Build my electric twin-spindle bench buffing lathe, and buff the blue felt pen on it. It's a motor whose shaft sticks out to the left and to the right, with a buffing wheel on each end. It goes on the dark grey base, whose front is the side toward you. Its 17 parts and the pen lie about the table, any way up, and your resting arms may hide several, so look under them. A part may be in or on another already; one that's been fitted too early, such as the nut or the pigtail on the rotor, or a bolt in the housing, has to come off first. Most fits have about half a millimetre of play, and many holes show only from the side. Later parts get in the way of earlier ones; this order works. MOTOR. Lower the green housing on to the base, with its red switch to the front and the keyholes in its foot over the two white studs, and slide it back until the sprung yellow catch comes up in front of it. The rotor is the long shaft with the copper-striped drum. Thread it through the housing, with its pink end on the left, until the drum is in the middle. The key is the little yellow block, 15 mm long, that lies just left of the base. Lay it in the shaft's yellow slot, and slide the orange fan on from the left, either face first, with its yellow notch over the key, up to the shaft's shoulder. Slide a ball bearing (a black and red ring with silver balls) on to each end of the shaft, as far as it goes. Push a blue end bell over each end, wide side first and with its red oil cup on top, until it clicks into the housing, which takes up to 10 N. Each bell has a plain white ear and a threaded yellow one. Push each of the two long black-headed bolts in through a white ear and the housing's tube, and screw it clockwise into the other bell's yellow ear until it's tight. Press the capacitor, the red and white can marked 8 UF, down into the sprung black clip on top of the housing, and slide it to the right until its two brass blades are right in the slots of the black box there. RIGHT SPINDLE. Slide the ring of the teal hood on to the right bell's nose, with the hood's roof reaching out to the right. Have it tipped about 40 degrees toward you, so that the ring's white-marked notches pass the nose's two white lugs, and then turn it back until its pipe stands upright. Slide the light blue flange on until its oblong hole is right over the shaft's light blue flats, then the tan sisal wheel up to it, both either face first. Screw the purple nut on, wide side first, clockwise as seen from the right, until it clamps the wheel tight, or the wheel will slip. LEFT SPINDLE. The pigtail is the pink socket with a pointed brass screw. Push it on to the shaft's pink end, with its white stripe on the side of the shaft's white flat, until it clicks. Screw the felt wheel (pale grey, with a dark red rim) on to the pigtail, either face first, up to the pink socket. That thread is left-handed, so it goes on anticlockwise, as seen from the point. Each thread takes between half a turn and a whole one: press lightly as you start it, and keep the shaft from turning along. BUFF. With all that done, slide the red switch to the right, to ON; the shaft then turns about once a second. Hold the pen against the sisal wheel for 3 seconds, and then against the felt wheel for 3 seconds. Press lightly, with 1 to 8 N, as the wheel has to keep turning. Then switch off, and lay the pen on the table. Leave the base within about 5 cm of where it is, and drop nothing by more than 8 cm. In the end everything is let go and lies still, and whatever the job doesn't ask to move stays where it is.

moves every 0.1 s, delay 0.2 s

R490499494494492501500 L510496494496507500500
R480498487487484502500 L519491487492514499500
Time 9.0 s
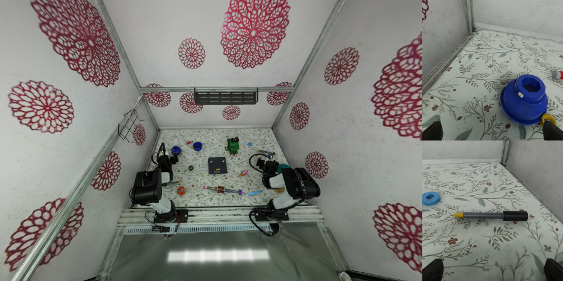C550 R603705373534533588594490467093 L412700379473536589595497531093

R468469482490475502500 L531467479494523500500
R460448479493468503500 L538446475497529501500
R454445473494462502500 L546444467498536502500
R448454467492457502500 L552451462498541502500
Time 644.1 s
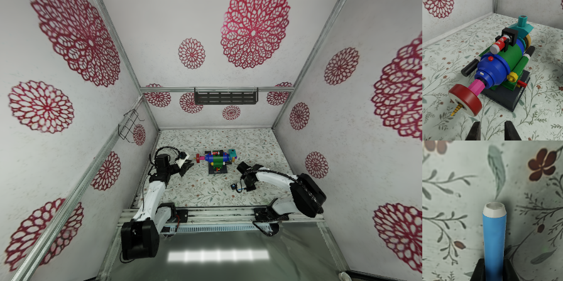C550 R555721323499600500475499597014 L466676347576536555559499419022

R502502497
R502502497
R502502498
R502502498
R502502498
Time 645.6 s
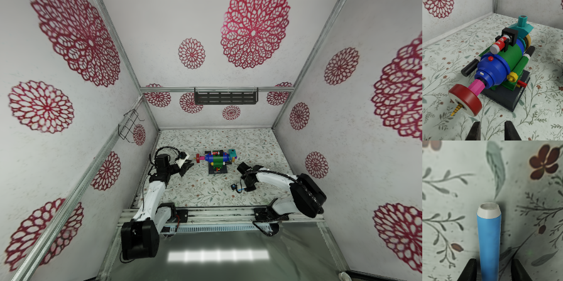C550 R555721324499600502475498597031 L466676347576536555559499419022

R502502495497501499500
R503502494497500499500
R503502493496500499500
R503498493496500499500
R502494492496499499500
R499483494496498502500
R497472495496497505500
R493469497496494514500
R488469499496491522500
R495474500494492529500
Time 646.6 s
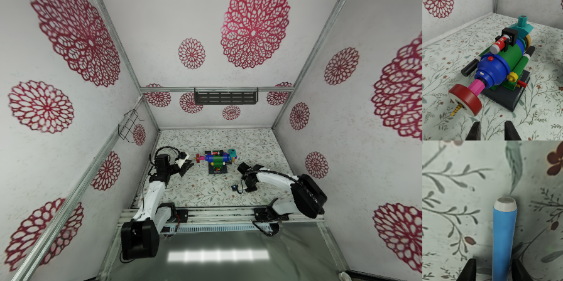C550 R555718322497600498473501596032 L466676347576536555559499419022

R499477499493492534500
R506481500493495536500
R508483499493497537500
R505485499494498532500
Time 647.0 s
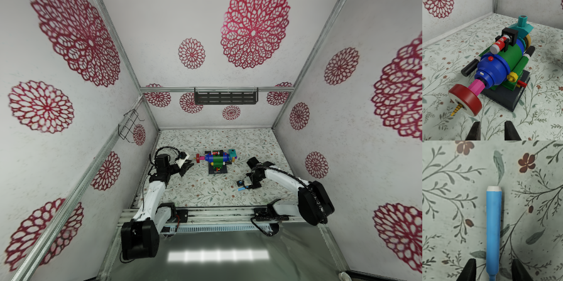C550 R559713324471595492475500597032 L466676347576536555559499419022

R502488499494499526500
R495488497496497519500
R492487498499497513500
R492486500501497509500
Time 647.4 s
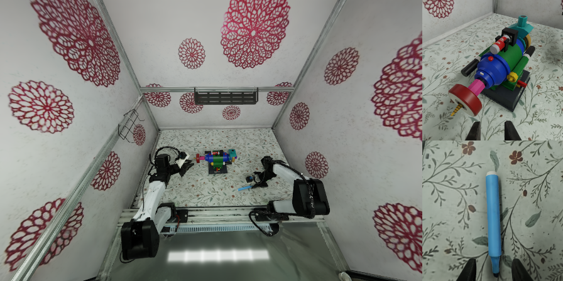C550 R563713324450585486478503598032 L466676347576536555559499419022

R493487501501499507500
R494488502500500506500
R495488502500501505500
R496489503500501504500
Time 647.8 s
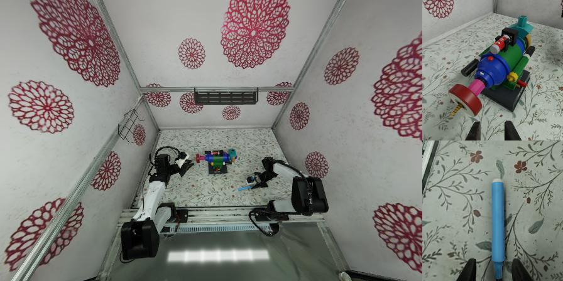C550 R562713323447583485475502597032 L466676347576536555559499419022

R497492503501501503500
R499496502
hold
hold
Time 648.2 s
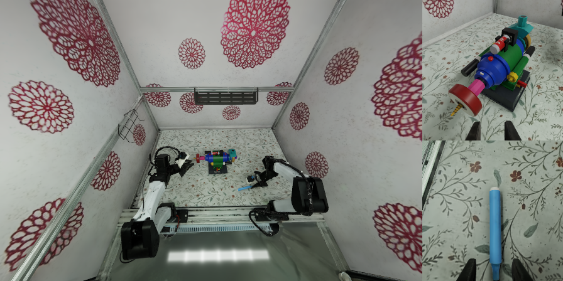C550 R561710324443581485476501597032 L466676347576536555559499419022

hold
hold
hold
hold
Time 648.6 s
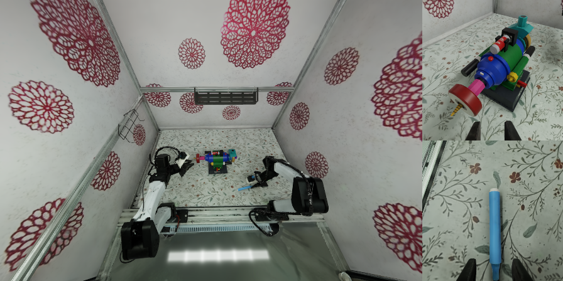C550 R561710324443581486476501597032 L466676347576536555559499419022

hold
R493509503
R485518505501501500500
R481525501
R479531495499500500500
R484527496
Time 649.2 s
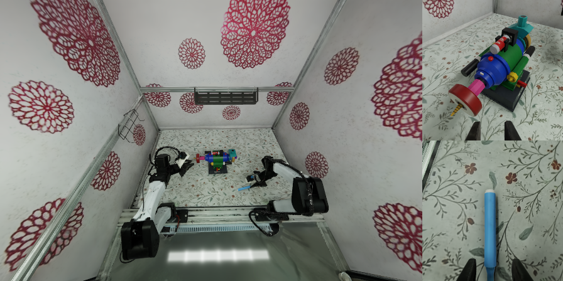C550 R558713324443581486475499597032 L466676347576536555559499419022

R487522498499500500500
R492514501
R495509500
R497507499
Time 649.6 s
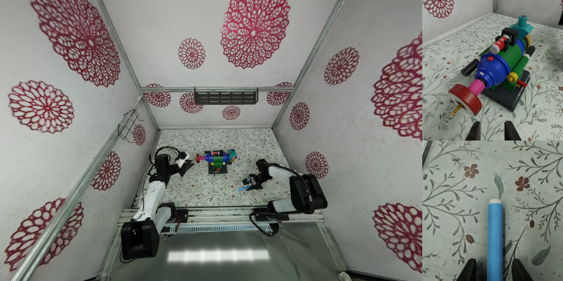C550 R555719323444582485474500596032 L466676347576536555559499419022

R498506497
R498506496
R498506495
R498505496
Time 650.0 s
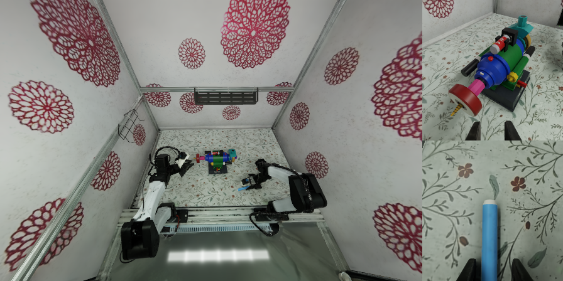C550 R554719324444582486474499597032 L466676347576536555559499419022

R498503497
hold
hold
hold
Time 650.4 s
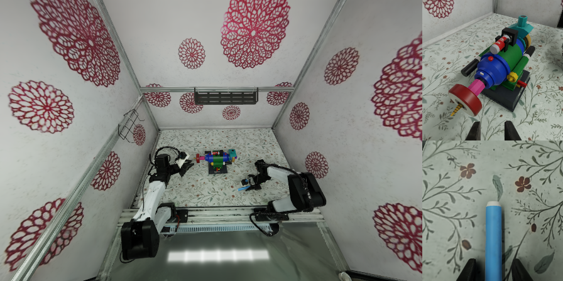C550 R554720323444581485475500597032 L466676347576536555559499419022

hold
R500500500500500500468
R500500500500500500468
R500500500500500500487
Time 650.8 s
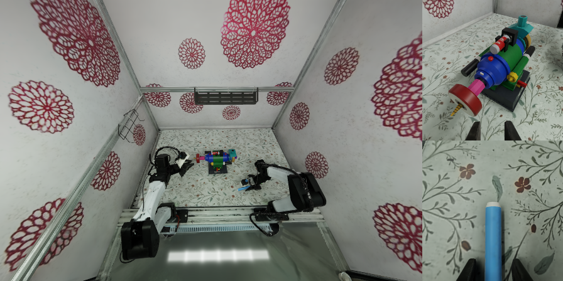C550 R554720323444581485475500597014 L466676347576536555559499419022

R500500500500500500487
R500500500500500500487
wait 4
R502491500500501498490
R504481500499502497490
R509474510503505493490
R513470522509507489490
R520471535516511483490
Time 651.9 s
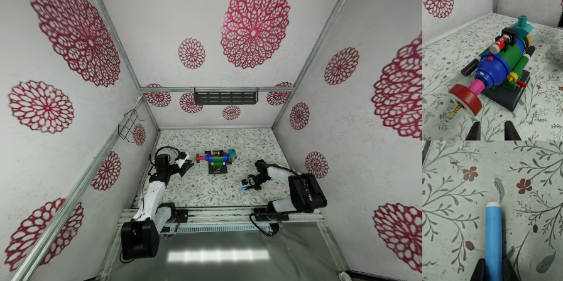C550 R554717323444582486476501597014 L466676347576536555559499419022

R525473543520514479490
R528472551524517476490
R530470557526518476490
R528467559528518477490
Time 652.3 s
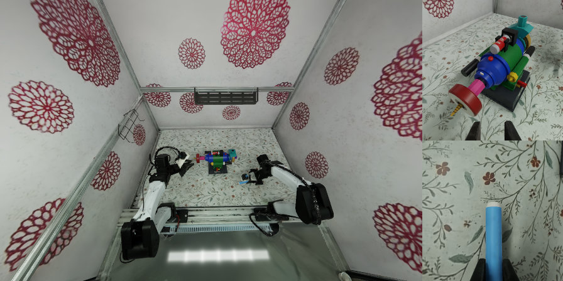C550 R558708333455589505485487598014 L466676347576536555559499419022

R526464561529517479490
R520466553526514483490
R516468546524512487490
R513474535519509491490
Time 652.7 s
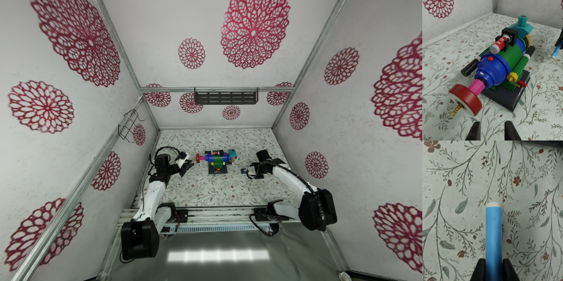C550 R563702345474593528493470595014 L466676347576536555559499419022

R510478527515506494490
R508479523513504496490
R506480521511503497490
R505480520511503497490
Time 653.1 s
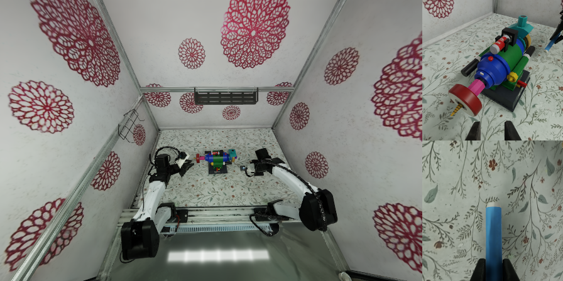C550 R565701349481592535495464593014 L466676347576536555559499419022

R504480519511503498490
R504483516509503498490
R502489510506502499490
R501494506503501499490
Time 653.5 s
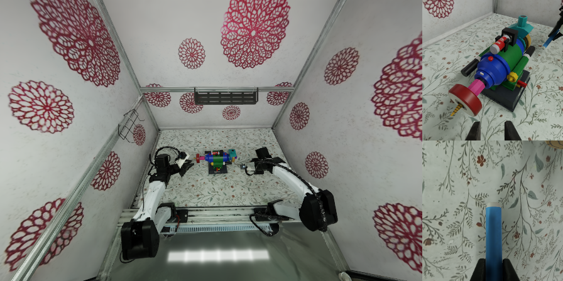C550 R566697353483590541496458591014 L466676347576536555559499419022

R501498502
hold
hold
hold
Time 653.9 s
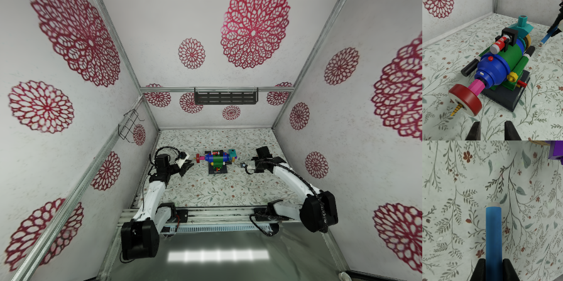C550 R566696354485589544496455589014 L466676347576536555559499419022

L497508513496480502500
L493517525493460503500
L514524520492452501500
L528524517493450498500
L542528512493451497500
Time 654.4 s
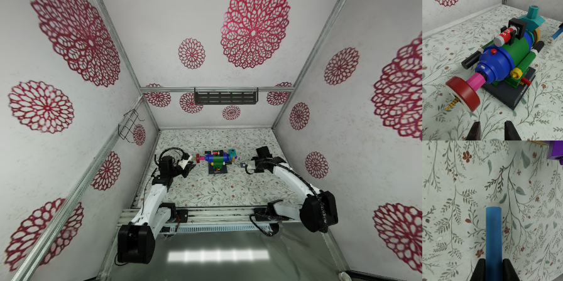C550 R566696354485589544496455589014 L471683347564545563571497430022

L546529512493450498500
L550531512494452501500
L552519515498454501500
L543498522505461497500
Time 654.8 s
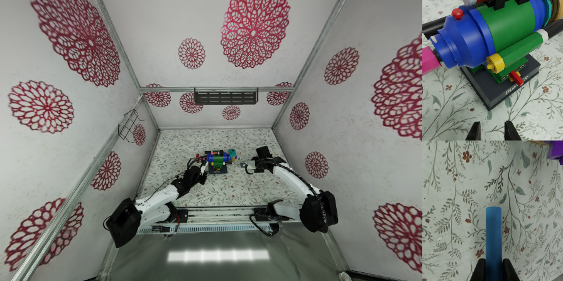C550 R566696354485589544496455589014 L493703340539565565587498450022

L533492520506469496500
L510494514505478498500
L496496510504484500500
L490495508504489501500
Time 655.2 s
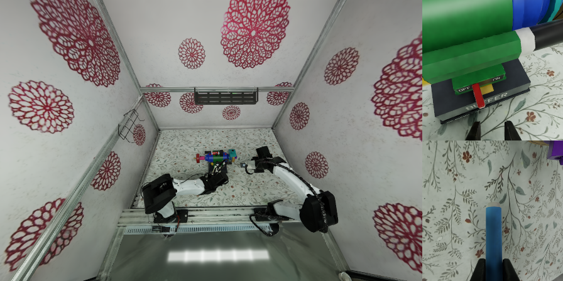C550 R566696354485589544496455589014 L509705344521564574597497475022

L492494507504492501500
L495494507504494501500
L497494507504495501500
L498494506504496501500
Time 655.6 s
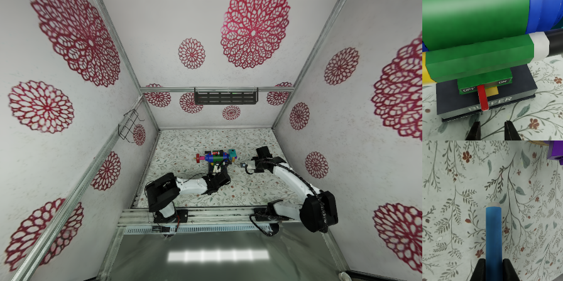C550 R566696354485589544496455589014 L507705345517564575598497481022

L498497504503497501500
L498499502
hold
hold
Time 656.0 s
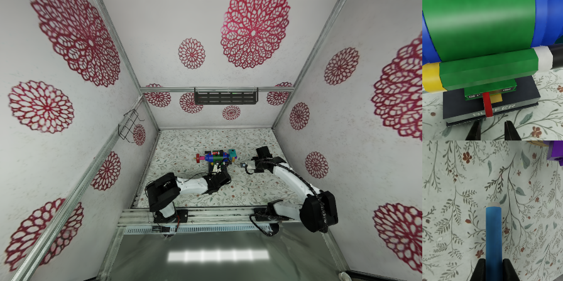C550 R566696354484589544496455589014 L507704346513562578599498485022

hold
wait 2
L503506507
L504510516
L505513519
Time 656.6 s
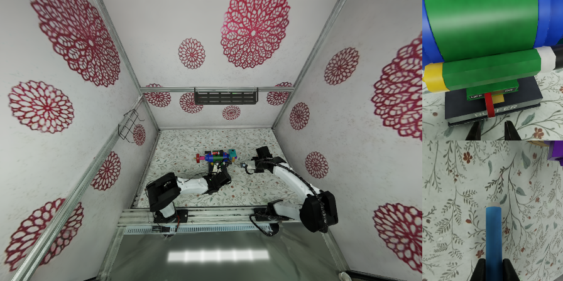C550 R566696354484589544496455589014 L507704346512561578599499485022

L506511519
L514504512500502497500
L522499505500503496500
L526496503500503496500
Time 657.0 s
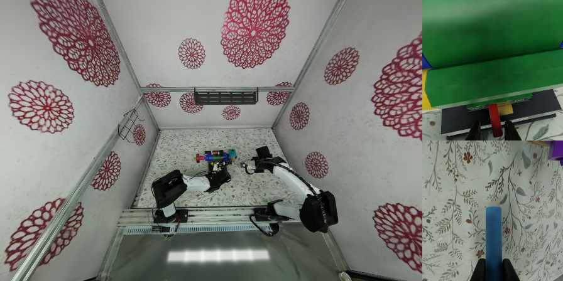C550 R566696354484589544496455589014 L506709351509562578599503487022

L524497501500503496500
L520498500500503496500
L518497499499503495500
L513497499499503495500
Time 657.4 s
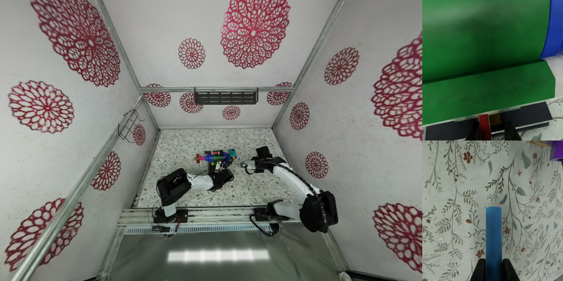C550 R566696354484589544496455589014 L510709352508562578599504486023

L511498499499503495500
L510498499499503495500
L510498499499503495500
L510498499499503495500
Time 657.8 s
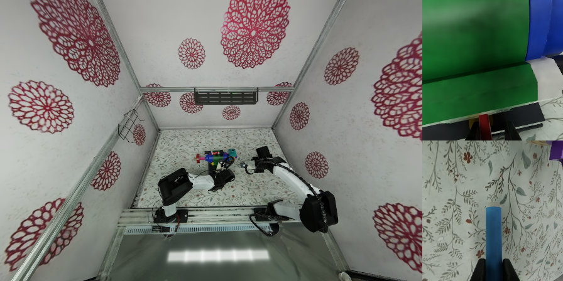C550 R566696354484589544496455589014 L511709352509562578599504486023

L508498499499502496500
L507498499500502496500
L507498499500502497500
L506498500500502497500
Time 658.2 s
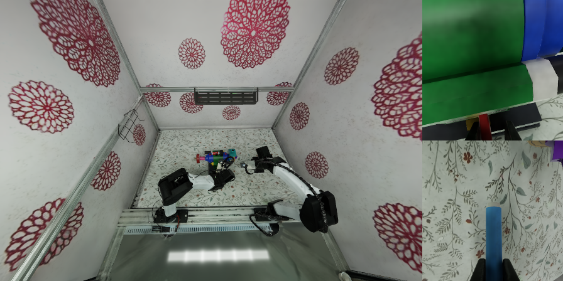C550 R566696354484589544496455589014 L512709352510562578599502486023

L506498500500501497500
L506498500500501497500
L506498500500501497500
L506498500500501497500
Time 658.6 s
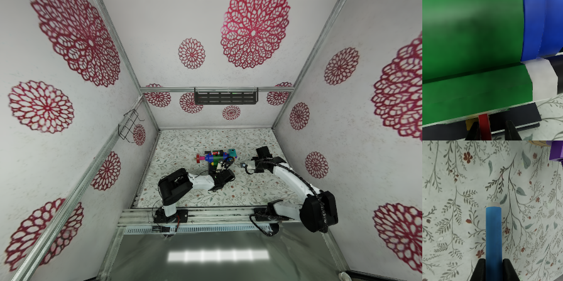C550 R566696354484589544496455589014 L512709352510562578599502486023

L506498500500501497500
L506498500500501497500
L506498500500501497500
L505498500500501497500
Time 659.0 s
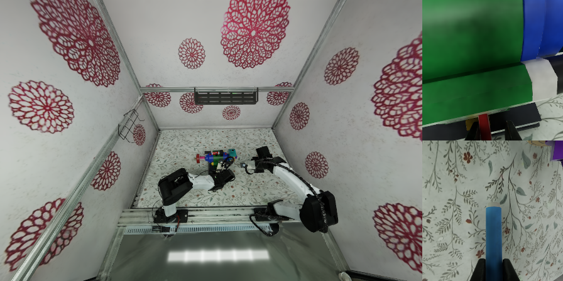C550 R566696354484589544496455589014 L512709352510562578599502486023

L506498500500501497500
L506498500500501497500
L506498500500501497500
L505498500500501497500
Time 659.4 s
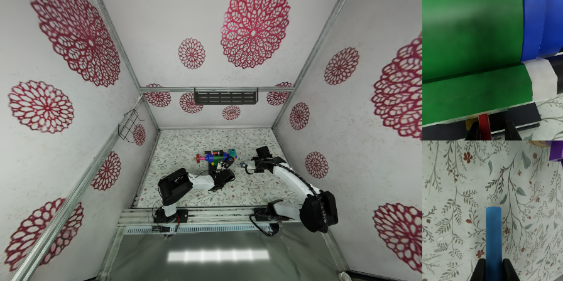C550 R566696354484589544496455589014 L512709352510562578599502486023

L506498500500501497500
L505498500500501497500
L506498500500501497500
L506498500500501497500
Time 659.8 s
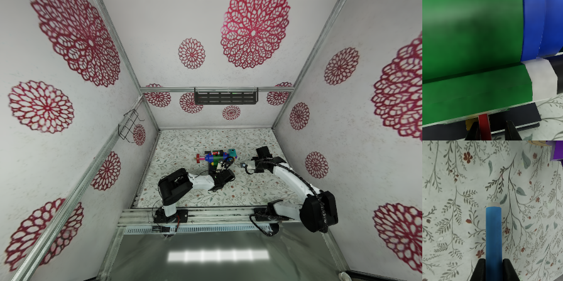C550 R566696354484589544496455589014 L512709352510562578599502486023

L506498500500501497500
L505498500500501497500
L506498500500501497500
L506498500500501497500
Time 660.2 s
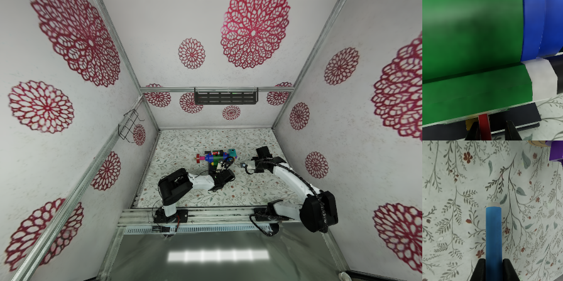C550 R566696354484589544496455589014 L512709352510562578599502486023

L506498500500501497500
L505498500500501497500
L506498500500501497500
L505498500500501497500
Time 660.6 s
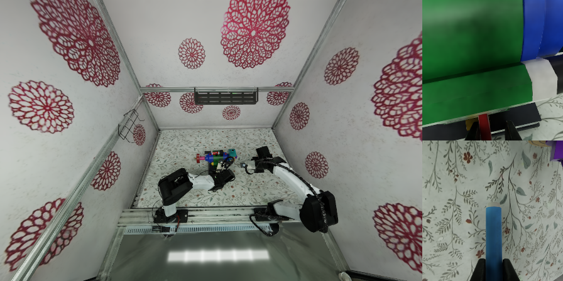C550 R566696354484589544496455589014 L512709352510562578599502486023

L505498500500501497500
L506498500500501497500
L506498500500501497500
L498498500500499498500
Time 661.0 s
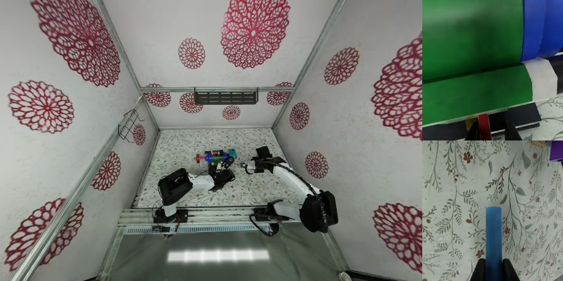C550 R566696354484589544496455589014 L512709352510562578599502486023

L490499500499497498500
L490493491499498498500
L491487481499500499500
R490502501501503501490 L492480473499505502500
R481504503501506501490 L493474468500510504500
R464509501501505501490 L486474473500519505500
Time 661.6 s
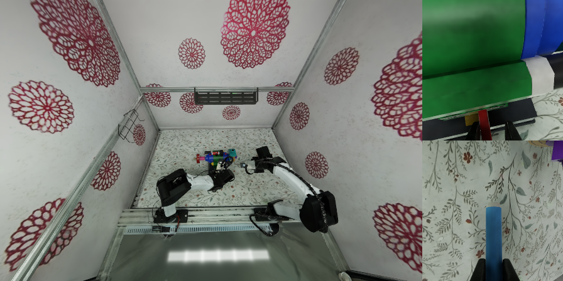C550 R566696354484589544496455589014 L512707349514563577599498484023

R454514501501503500490 L472481483499525508500
R455516502501502500490 L447488495501531511500
R462513504501502500490 L438487501503538510500
R475505511502503500490 L431478502506543507500
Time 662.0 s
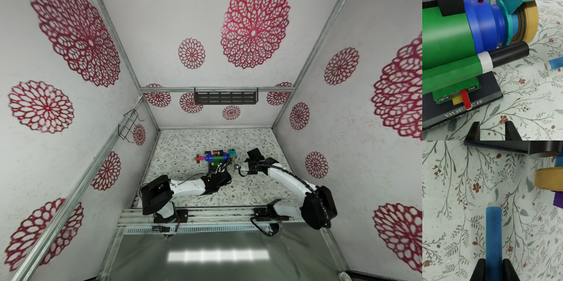C550 R551699351482589541492457590014 L512695342537561570591491460023

R482499516503503500490 L432471501509547504500
R491494524504504500490 L430475499510548507500
R497492528503505500490 L430487492508549510500
R500495522502504500490 L433488490504548509500
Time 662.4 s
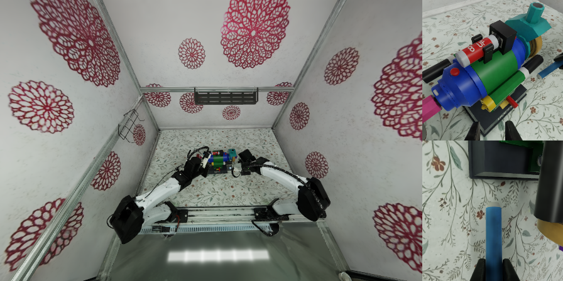C550 R544700353482589541493457590014 L486679352560550562573497432023

R502499514502503500490 L437480490503547505500
R503504506 L443477490498542500500
R502505504 L444475490492538496500
R502505504 L452478489488530494500
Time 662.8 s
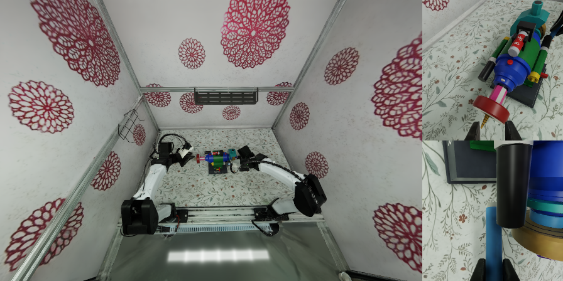C550 R543697357482588543495455589014 L461670361573551545546513412023

R502505504 L456479489484523492500
R502505504 L469485482483517492500
R502505502 L484491474483512492500
R502504501 L500496465482508492500
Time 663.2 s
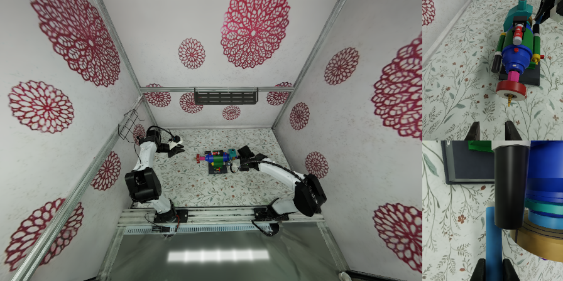C550 R543697358482588544495455589014 L447664369580552530525516405023

R502503500 L509497462482505492500
R502503499 L509496469484502493500
R502503498 L507496474485501494500
R501502498 L506497476485500494500
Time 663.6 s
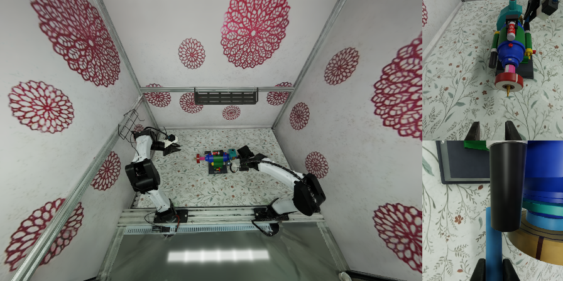C550 R543698359482588544495454589014 L445664367583551524519514403023

L505497477485500495500
L505498480486499495500
L505498483488499496500
L504499486490499497500
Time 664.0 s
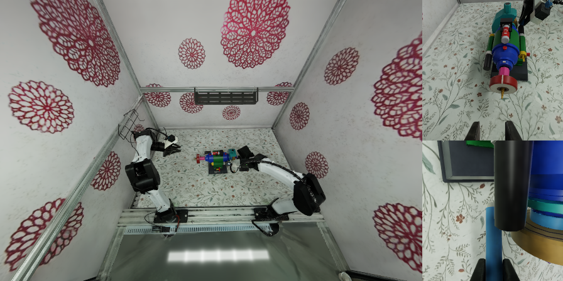C550 R543699358483588544495455589014 L446663364584550521519510402023

L503499488491499497500
L502499491493499498500
L501498494496499499500
L500499496
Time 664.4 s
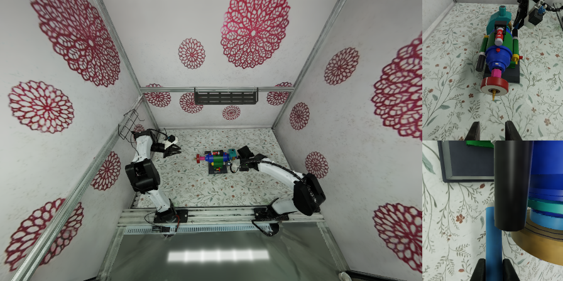C550 R543699358483588544495455589014 L447663362585549518519503402023

L500499497
hold
hold
hold
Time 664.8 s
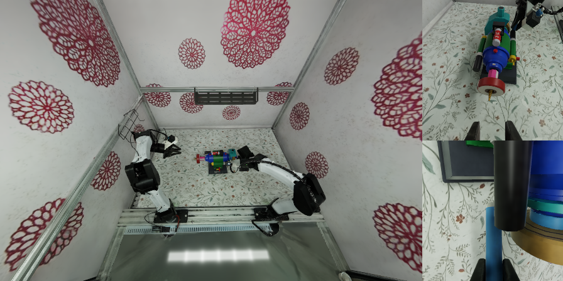C550 R543699358483588544495455589014 L447663361585549518520501402023

hold
hold
hold
hold
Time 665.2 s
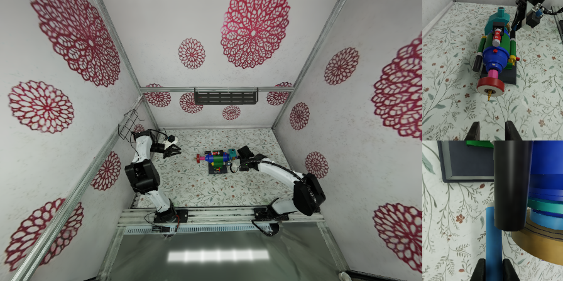C550 R543699358483588544495455589014 L447663361585549518520501402023

hold
hold
hold
hold
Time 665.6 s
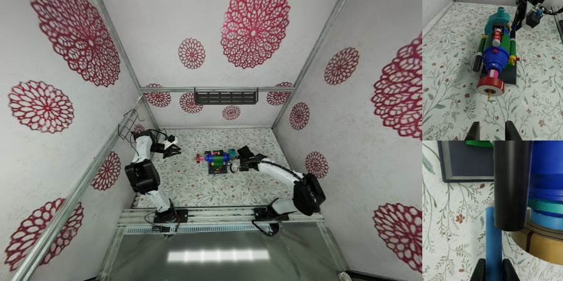C550 R543699358483588544495455589014 L447663361585549518520501402023

hold
hold
hold
hold
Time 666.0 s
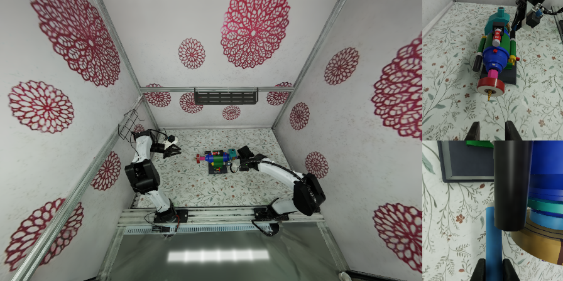C550 R543699358483588544495455589014 L447663361585549518520501402023

hold
hold
hold
hold
